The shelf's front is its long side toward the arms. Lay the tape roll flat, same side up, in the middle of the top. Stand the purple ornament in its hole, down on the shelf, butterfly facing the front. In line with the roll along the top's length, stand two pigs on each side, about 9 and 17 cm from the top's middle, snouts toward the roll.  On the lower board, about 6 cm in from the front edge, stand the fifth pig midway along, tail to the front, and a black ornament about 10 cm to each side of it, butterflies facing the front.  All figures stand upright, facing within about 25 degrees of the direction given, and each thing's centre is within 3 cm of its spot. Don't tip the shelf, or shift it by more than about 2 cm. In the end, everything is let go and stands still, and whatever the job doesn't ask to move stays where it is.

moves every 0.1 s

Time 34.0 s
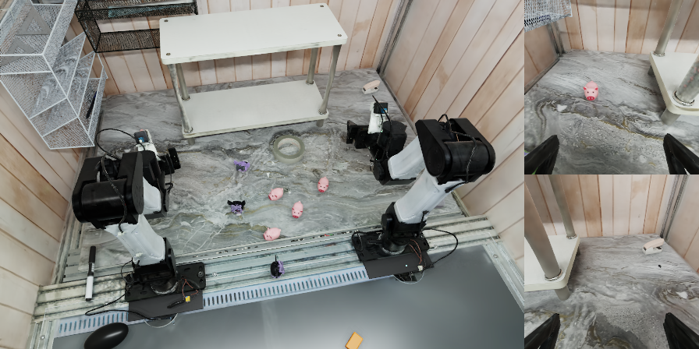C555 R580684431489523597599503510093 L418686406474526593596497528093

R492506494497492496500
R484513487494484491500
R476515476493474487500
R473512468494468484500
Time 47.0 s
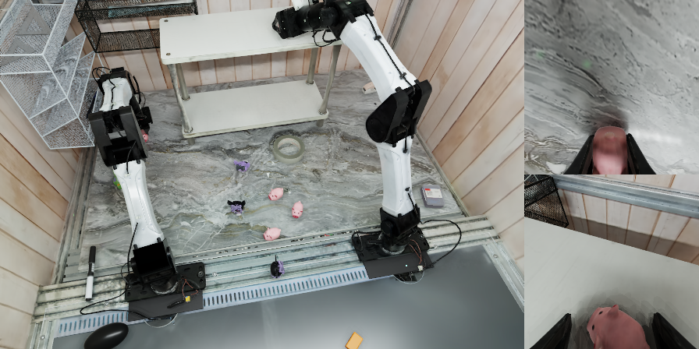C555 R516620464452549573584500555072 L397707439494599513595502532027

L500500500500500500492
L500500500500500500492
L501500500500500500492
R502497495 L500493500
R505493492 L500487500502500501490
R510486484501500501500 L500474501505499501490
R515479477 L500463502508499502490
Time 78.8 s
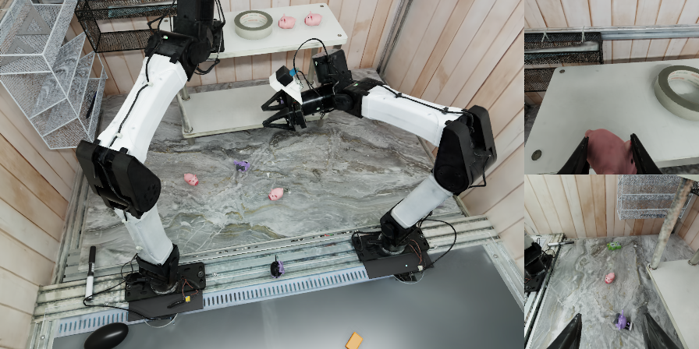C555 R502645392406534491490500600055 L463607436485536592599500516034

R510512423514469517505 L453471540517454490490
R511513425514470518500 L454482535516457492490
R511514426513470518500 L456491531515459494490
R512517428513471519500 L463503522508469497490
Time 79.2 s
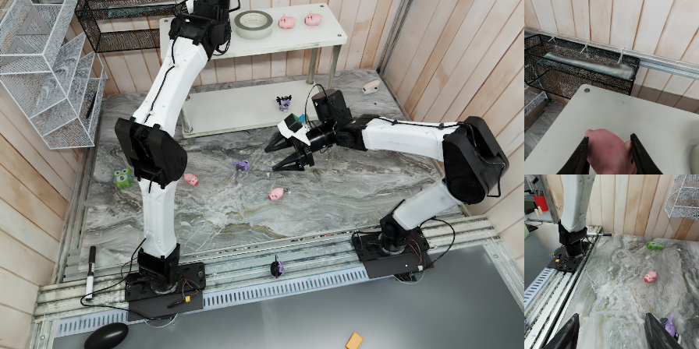C555 R506662370410528467465497594058 L456606449455528585587491549034

R512519430512471519500 L468509515503476500490
R512520431512471518506 L475513506498485502490
R511521433512472518506 L481513501496490503490
R510525434510472516500 L486513498496493503490
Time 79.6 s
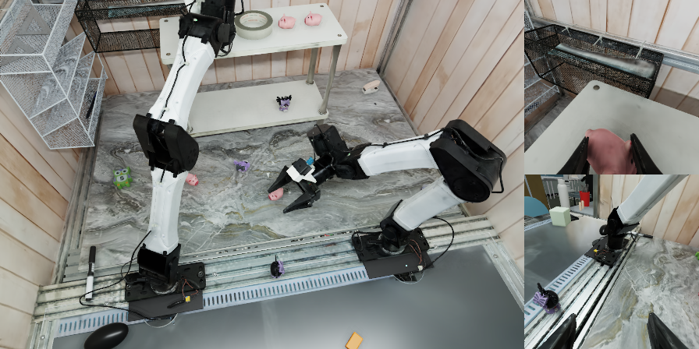C555 R511677349420524445442491581064 L452613453445531577581496559034

R512531433507472514500 L488513499497494503490
R509528438503473509500 L488511500498494503490
R506524443499474505500 L488506500499495503490
R495518451497476502500 L488493498503495501490
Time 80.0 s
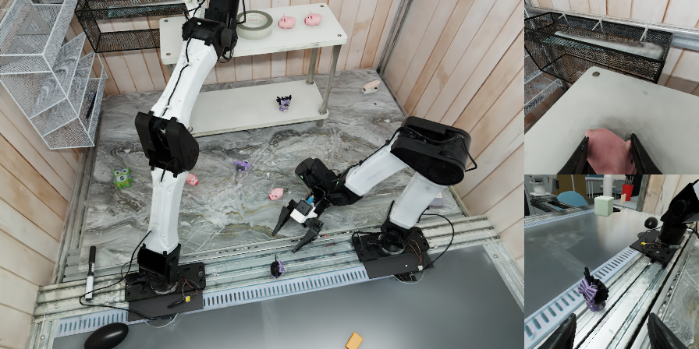C555 R515693328438525425422496563064 L452619453444535575580502560033

R487515456496477500500 L488492498503495501490
R483506467497482502500 L488491498504495501490
R482497476498486505500 L488491498503495501490
R488492484498490506500 L488491498503495501490
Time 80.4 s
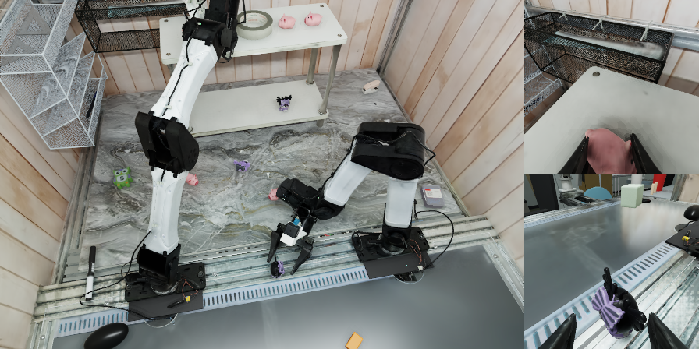C555 R513701318454527415413504549064 L452619453443535574580502560033

R491491488498492505500 L488491498503495501490
R493488493498494506500 L490493499503496501490
R494485495498495506500 L492494500503497500490
R496484496498496506500 L496495501503498500490
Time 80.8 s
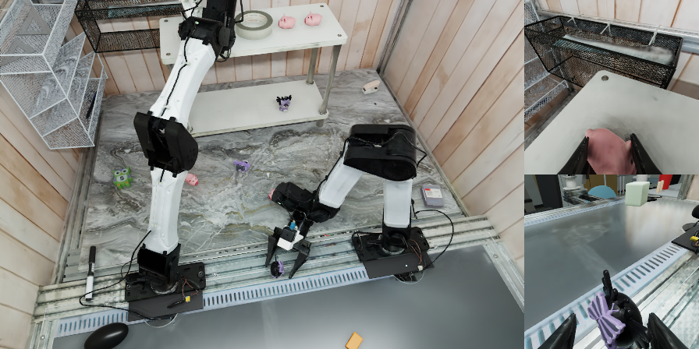C555 R512703316456527414411504546064 L449618453440534573578503563033

R496484496498496506500 L499496501
R497484496498496506500 L501497501
R497484497498496506500 L502498501
R497485497498497505500 L502497500
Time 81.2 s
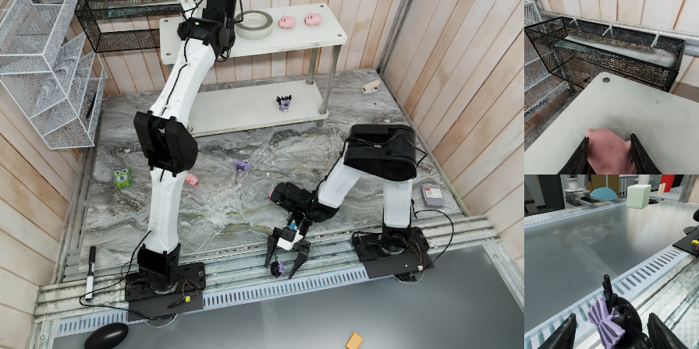C555 R511702316457525413411503545064 L449618453439533572577502564033

R498488498498498504500 L502496499
R499491499499499503500 L501496499
R499494500 L501497498
R498497500 L501497498
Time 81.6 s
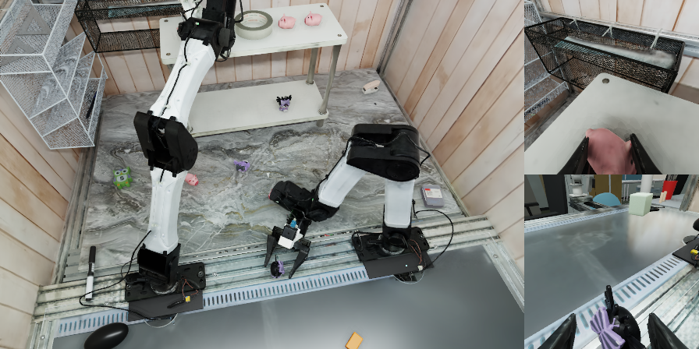C555 R511699315458523412410500543064 L449618453439532573577502564033

R499499501 L501497498
R499500501 L501496498
L501496498
L501496498
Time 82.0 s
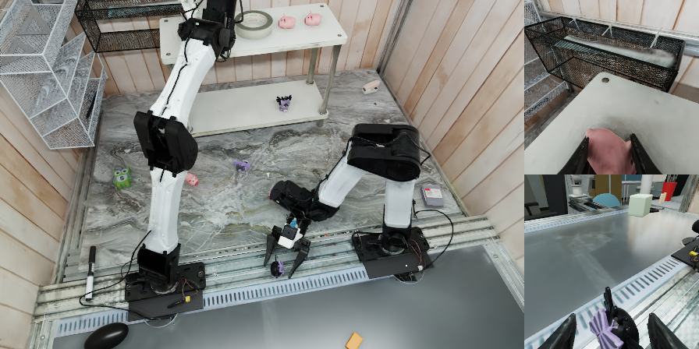C555 R511699315458523412410500543064 L449619453439532573577502564033

R500501501500500500462 L500496498500501500538
R500501500500500500463 L500496498500501500538
R500500500500500500480 L500498499500501500526
R500501500500500500489
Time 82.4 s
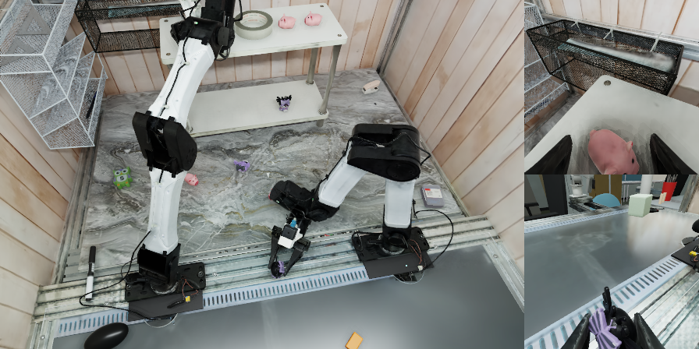C555 R511699315458523412410500543038 L448617452439532573577500564069

R500501500500500500489 L501503501
R500500500500500500489 L502505502
R500494500501500502490 L502505502
R499488500502500505490 L501503502
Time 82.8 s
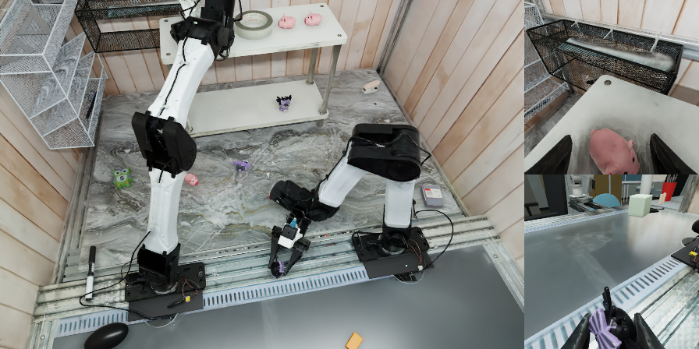C555 R511698315458522412410499543038 L448617452440532573577501563069

R499476500503500509490 L501503502
R500469500504500512490 L501502501
R499467506503503512490 L501501501
R497469512502506510490
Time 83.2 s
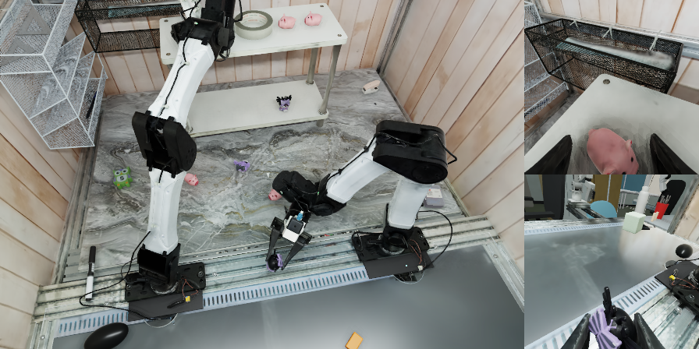C555 R509687316454519413411483543038 L449617453440532573578501563069

R490478532501513505490
R481482551500519502490
R475487569499525499490 L503496497
R469487579499527499490 L506492493501501499500
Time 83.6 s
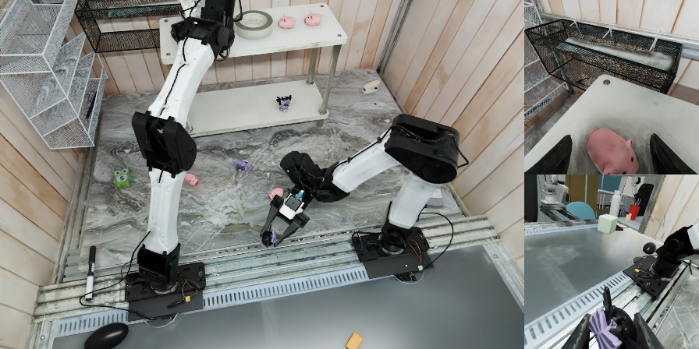C555 R504681332438517424422481559038 L449616452440532573578500563069

R467489585499529498490 L510486486501503499500
R467493587499529497490 L515485480501504499500
R468497588498529495490 L523474470502509499500
R469497589497529495490 L529465465504513498500
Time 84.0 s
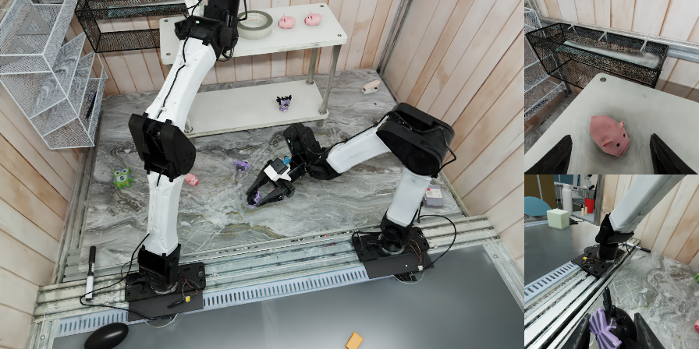C555 R494677358419517444441482579038 L454612447445532577581500558069

R470496591497530496490 L530466464503518498500
R472497591496531496490 L529472467502522498500
R473497592496531497490 L527490467498527500500
R474498594495531498490 L527502467496531502500
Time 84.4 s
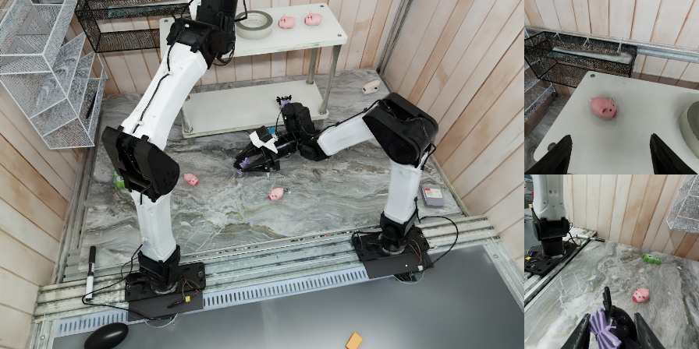C555 R485674384407518467464486592038 L461605434463533587592499539069

R476499596495532498490 L528513465496535504500
R478500597494532498490 L530515465498537504500
R480500598493533499490 L531521466501541504500
R482501598493533499490 L532524468504543504500
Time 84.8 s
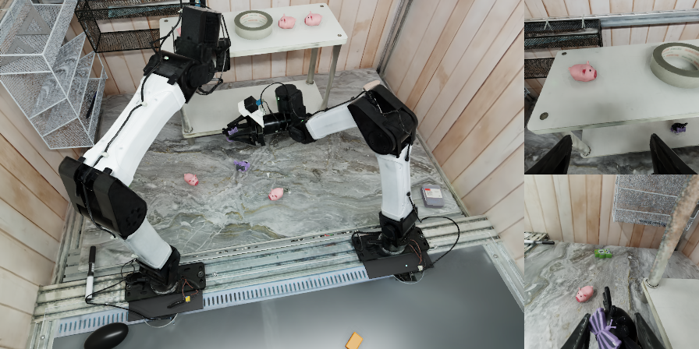C555 R476671411402517493491489599038 L467614420494539592600505504069

R484500595492533499490 L530533472506545504500
R487498592492532500490 L526537476508545504500
R490500577494527500490 L524541481509544503500
R493504563495522500490 L525543482511545503500
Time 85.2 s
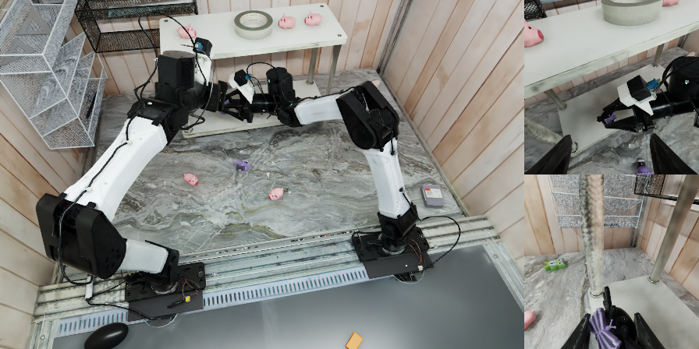C555 R470667434403515517516494599038 L470632411528540587594508466069

R497522543495515498490 L524544483513545502500
R499537529494510496490 L522546481515545502500
R501545520494507495490 L520547480518546501500
R502544517495506495490 L519548479520547501500
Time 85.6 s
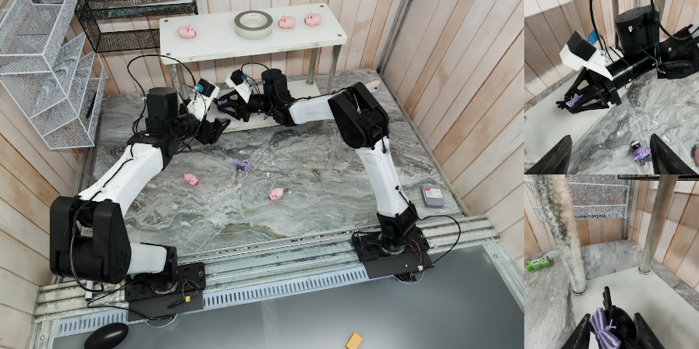C555 R468675440404519521521499598038 L473653406558537572574512434069

R503532515497506496490 L517557480520546499500
R503521515499506498490 L516567479519545498500
R503512514500505499490 L516571480510538495500
R503509514501505500490 L517569484502530494500
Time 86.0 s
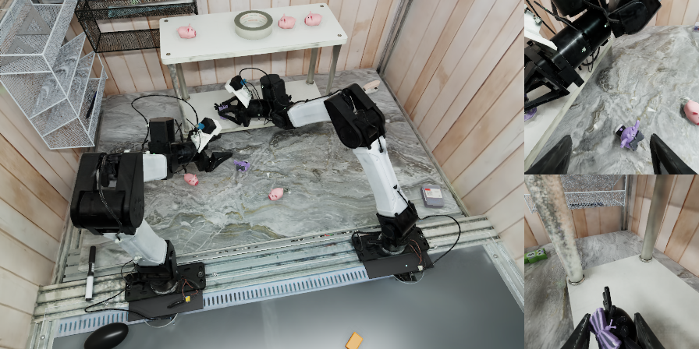C555 R468680440405522522522501597038 L476680402582533547546514412069

R503509514501505500490 L524555492497523494500
R503509513501505500490 L529547497493518496500
R503508513501505500490 L529530501495515497500
R503508513501505500490 L527520502497512497500
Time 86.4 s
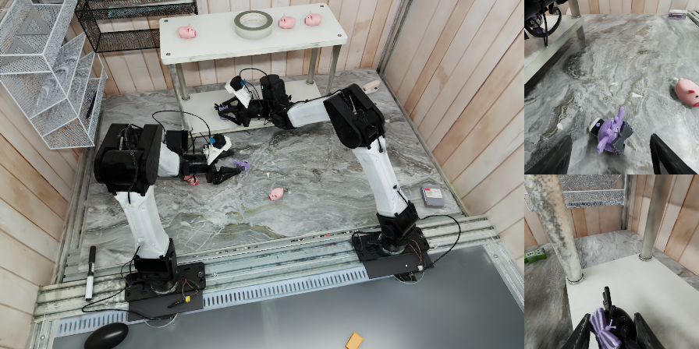C555 R468681441405523522523501597038 L483697401589534531531505405069

R502507512501504500490 L518513500497509497500
R502502508501503500490 L512512498496506497500
R500497504 L508507497497505497500
R499495501 L506505496497504497500
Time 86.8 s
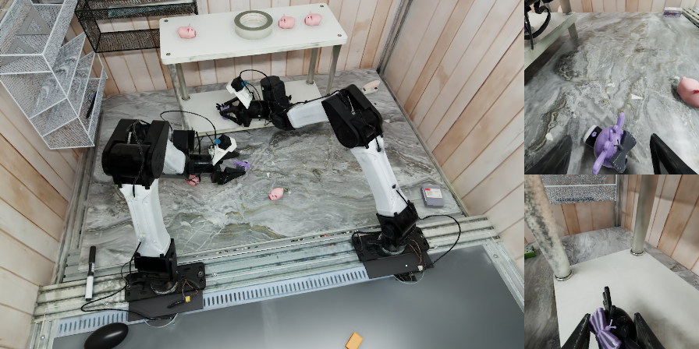C555 R469683444406524526527500596038 L486699402590534528528504404069

R499496500 L505503496498504497500
R499497499 L505503496498503497500
R499498498 L505503496498503498500
R499499498 L505503495497503498500
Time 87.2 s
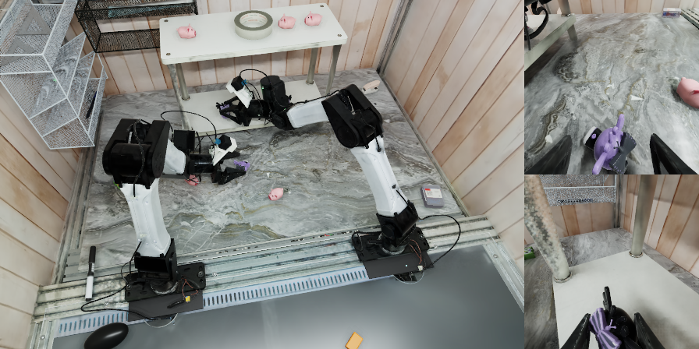C555 R469682444406523526527500596038 L486699402590534527527504404069

R499499498 L504503496497503498500
R499499498 L502502497497502498500
L501501498
L500501498
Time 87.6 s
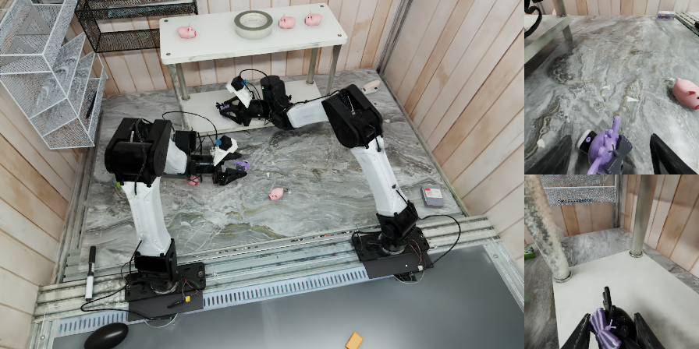C555 R469682444406523526527500596038 L487700401591532524525503403069

hold
hold
hold
hold
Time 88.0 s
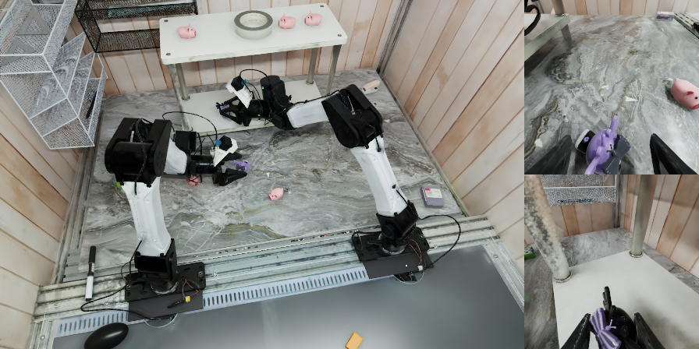C555 R469682444406523526527500596038 L487700401592532524525502403069

hold
R501499500500500500529 L499500501500499500460
R501499500500500500529 L499500501500499500460
R500499500500500500519 L499500501501500500477
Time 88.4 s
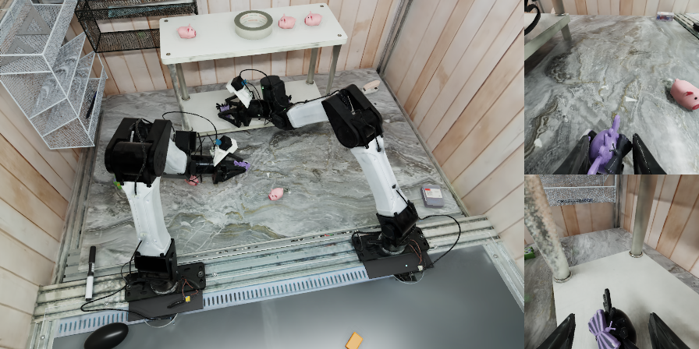C555 R469682444406523526527500596066 L487700401592532524525501403038

L499500500501500501490
L500500500501500501491
L500500500501500501491
L500494500503500500490
L499487501504500500490
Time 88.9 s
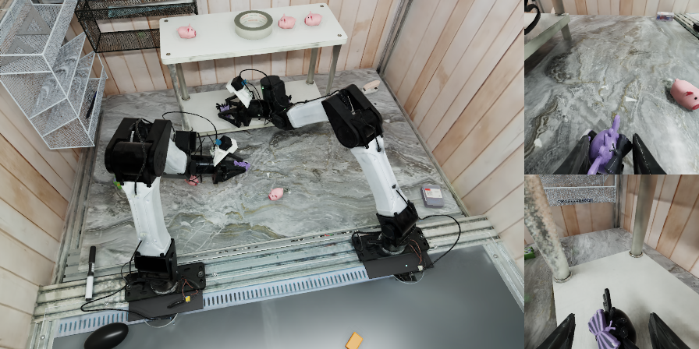C555 R469682444406523526527500596066 L487700401592532524525501403038

L499476500507499500490
L499464500510499499490
L501448501509498499490
L503441502505496499490
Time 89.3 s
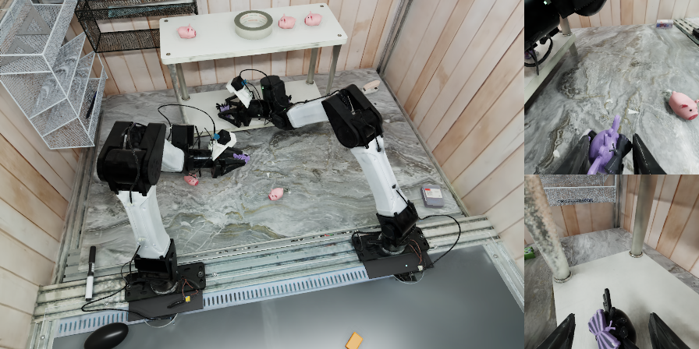C555 R469682444406523526527500596066 L487689401592529527525509404038

L507430503502495499490
L510420507501494498490
L512414510501492498490
L512414510500491498490
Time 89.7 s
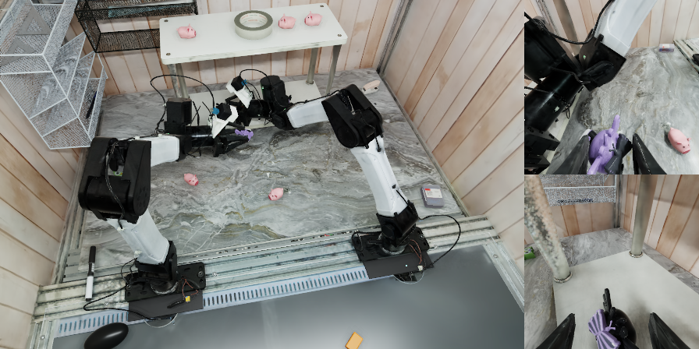C555 R469682444406523526527500596066 L491663404592525531528515405038

R505496499 L511416510498490498490
R509492497 L510418511497489498490
R517486494500502500500 L509418514497487497490
R524480492 L508417515498486497490
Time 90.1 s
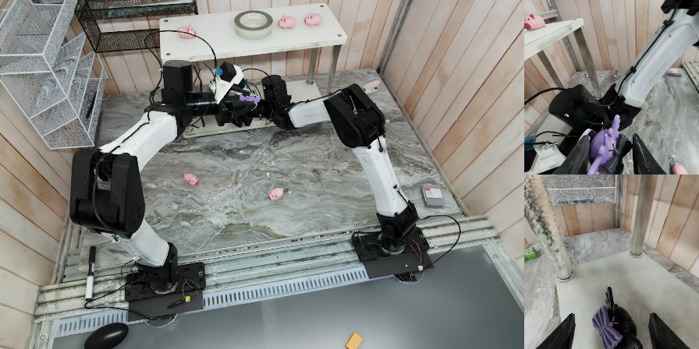C555 R471681443406523527527500596066 L496636408590521538535516408038

R535472490501504500500 L507417521498484496490
R541466489503505501500 L505417527499483496490
R541470478505503499500 L503428541498481496490
R535475469508501499500 L501444554496479496490
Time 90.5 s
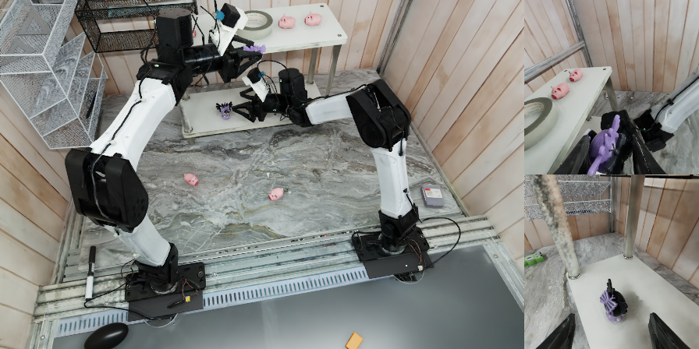C555 R483670438407522531531499595066 L499606417586513550547519414038

R531487449510496497500 L498464566494478496490
R530497435511492496500 L495475572494477496490
R535508429511489495500 L492483573495478495490
R538512429512487496500 L490486572497478495490
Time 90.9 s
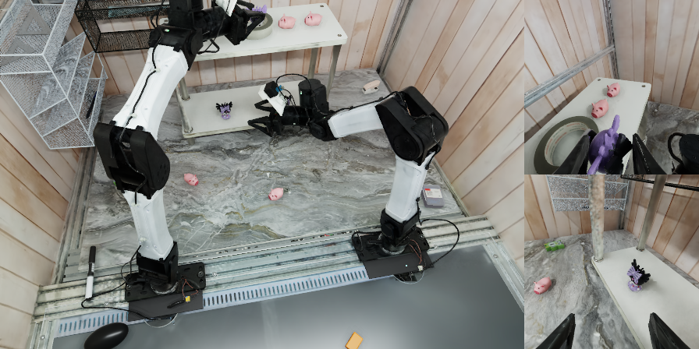C555 R495669419407524527526491596066 L499597439576512564562514423038

R541518430512487497494 L490497562496481496490
R544522433511487497494 L491505552495484497490
R544525434511487497500 L492516535491489499490
R544526437510487498500 L494521522490493501490
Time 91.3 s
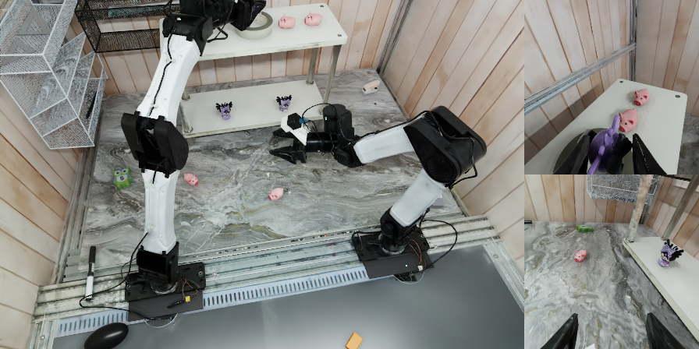C555 R510676397405526518514483598060 L500600454569514571570509429038

R539530440508487497500 L494514513493495501490
R534534444505488497500 L493504509497496500490
R521535456500489496500 L492497507499496500490
R512535465496491495500 L492495505501496499490
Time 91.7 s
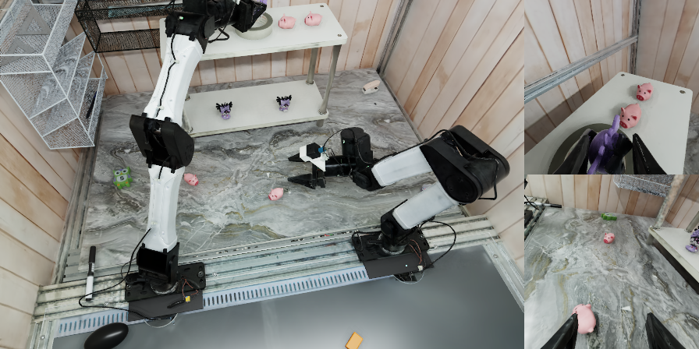C555 R520685382405529510505481598060 L500602456569518570571507429038

R502529479495492495500 L492497505500496499490
R498527485494494495500 L491500505500496500490
R498521488495495496500 L491488502503496499490
R498512490498496498500 L491486502504496499490
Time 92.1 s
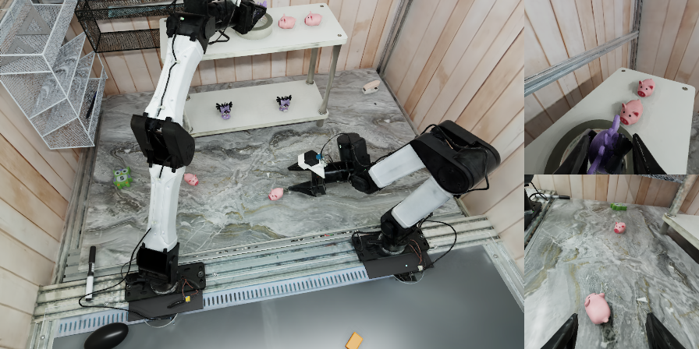C555 R521691379406533505501486599060 L500605457568521570571505430038

R500506493500497499500 L492488502504496499490
R500506493499497499500 L494490501503497499490
R500507493499497499500 L497491500503498499490
R500507493499497499500 L498489497
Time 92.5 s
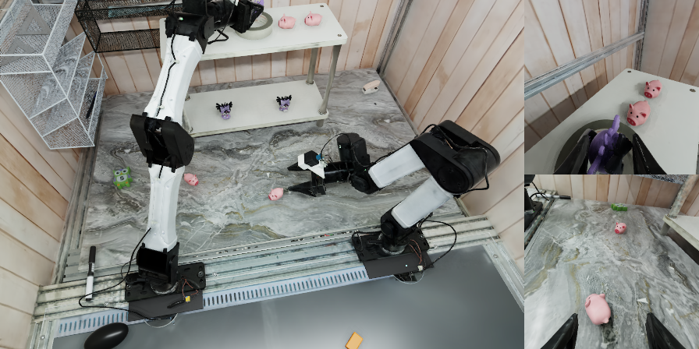C555 R520691379406533505500485599060 L498605458566520573573506432038

R500506493 L499490496
R501505495 L500492496
R501504496 L500494497
R501504497
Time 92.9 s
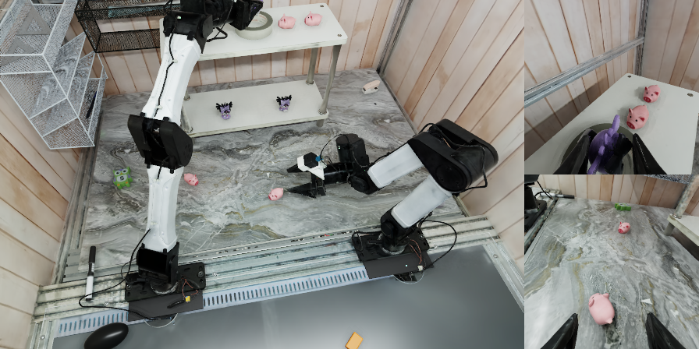C555 R520692378406533503498485599060 L497601457566517573573507432038

R501503498 L501503500
L501503501
L501503500
L501502500
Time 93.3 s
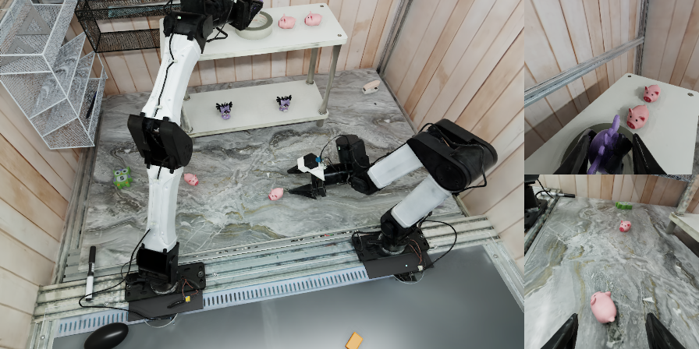C555 R521692378406533502498486599060 L498602457566517573573507432037

L501502500
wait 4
R495508497498495498500 L500505501498500501490
R490515493495490495500 L500510501496500501490
R481524496493487494500 L500516502495500501490
R473525501493487494500 L500525504493500502490
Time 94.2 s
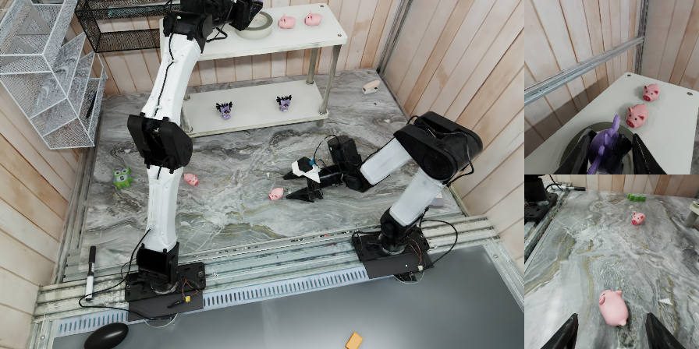C555 R517698376408538492488492599060 L497604457566520573573506432037

R475524502493490495500 L500526504492500502490
R480520500494492495500 L500516502495500501490
R487513499496495497500 L499509500497500501490
R491509499497496498500 L499512500496500501490
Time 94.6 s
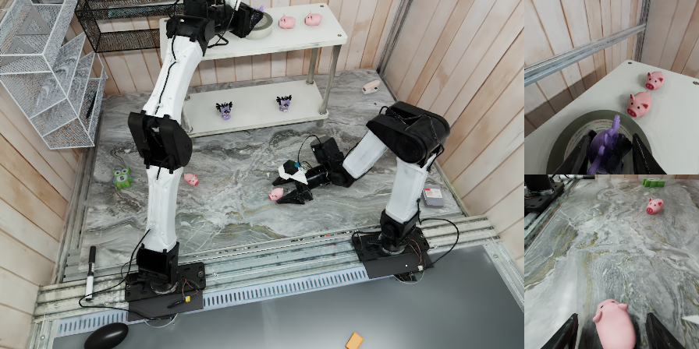C555 R511705375411542482480499598060 L498610458565525572573503432037

R495506500498497499500 L499509500497500501490
R496502501 L499506499
R497499502 L499502498
R497499502 L499501498
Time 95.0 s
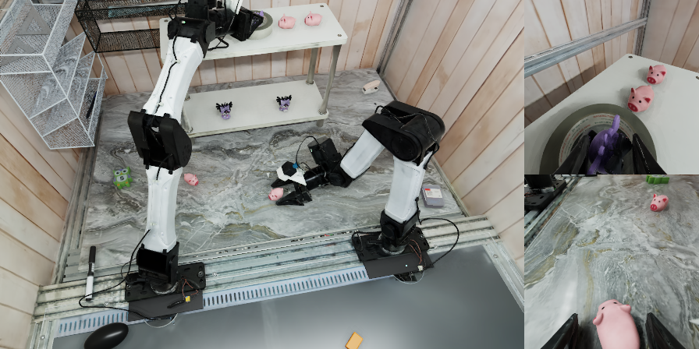C555 R511706375411542481479500598060 L498612458565527571573502432037

R498499502 L499498499
R498499502 L499498499
R498500501 L499497499
L499498499
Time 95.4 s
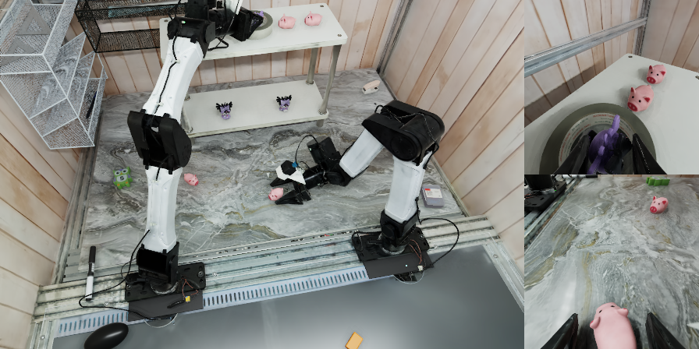C555 R510705376411542480478500598060 L498612458565527571573502432037

L499498499
L499498499
L499498499
hold
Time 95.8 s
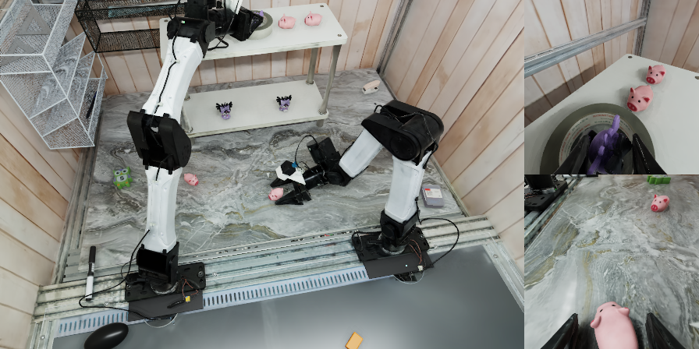C555 R510706375412542480478501598060 L498612458565527571573502432037

hold
hold
hold
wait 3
R500499501500500500460 L500500501499500500524
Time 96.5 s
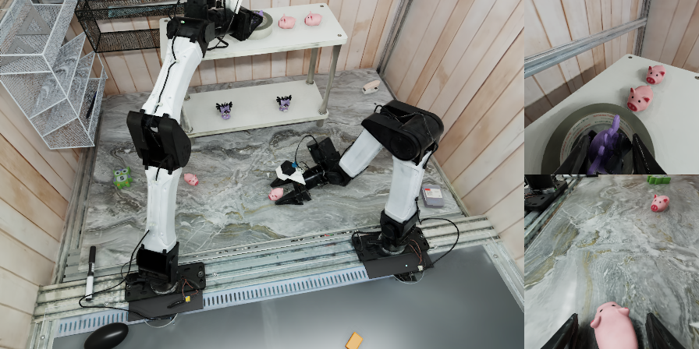C555 R510706375412542480478501598051 L497612458565527571573502432041

R500499501500500500460 L500500501499500500524
R500500500500500500479 L500500501500500500516
R501500500500501500493 L501507502
R501500500500501500493 L502512503497500501500
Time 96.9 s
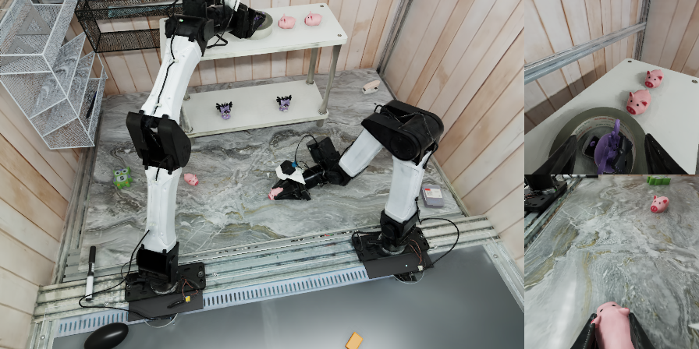C555 R510706376412542480478501597028 L497610457565525572573502432060

R501500500500501500493 L501509503
R501494500502501501482 L498503499
R501488500503501502490 L495498495
R501478501506501504490 L489490488499499500500
